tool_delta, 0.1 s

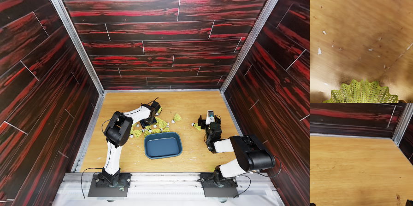R 356 756 484, 20 21 96, 97 -16 -16, 86. L -71 849 484, -13 97 19, 90 3 44, 62. Camera 884, -2 77 63, 100 2 0

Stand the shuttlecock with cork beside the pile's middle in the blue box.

R523470480516496469492 L494465435490471484495
